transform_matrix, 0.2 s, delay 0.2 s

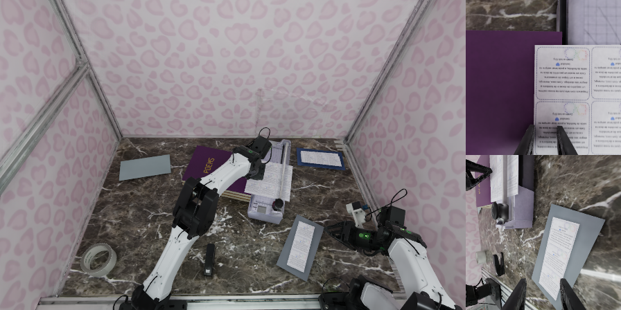R 202 -266 111, 48 59 -65, -13 -68 -72, 35. L 473 -30 77, 42 -14 -90, -28 -96 2, 24. Camera -112 101 889, 65 -5 -76, -5 -100 3
right matrix: 0.866 -0.130 0.482 0.202 -0.431 -0.684 0.589 -0.266 0.253 -0.718 -0.649 0.111; gripper: 0.035
left matrix: 0.864 -0.282 0.416 0.473 -0.244 -0.959 -0.143 -0.030 0.440 0.022 -0.898 0.077; gripper: 0.024

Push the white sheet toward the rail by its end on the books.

right matrix: 0.820 0.129 0.558 0.231 -0.297 -0.738 0.607 -0.255 0.490 -0.663 -0.566 0.123; gripper: 0.049
left matrix: 0.886 -0.298 0.356 0.458 -0.273 -0.955 -0.119 -0.033 0.375 0.009 -0.927 0.048
